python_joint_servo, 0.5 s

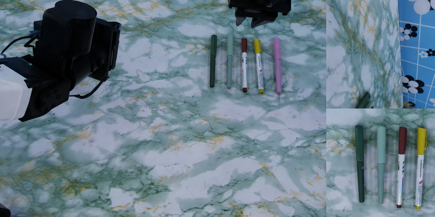R joints 27 124 121 -76 0 25, 416 -99 148, 17 8 -98, 1 -100 -8, 25. L joints -28 77 35 15 -11 -96, 362 145 143, 84 -24 -48, 46 -13 88, 32. Camera -109 9 707, 49 5 -87, 10 -100 0
right.servo_j([0.464, 2.170, 2.118, -1.335, 0.002, 0.442])
right.gripper.move(0.025)
left.servo_j([-0.484, 1.347, 0.608, 0.253, -0.200, -1.683])
left.gripper.move(0.032)

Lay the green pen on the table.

finish()
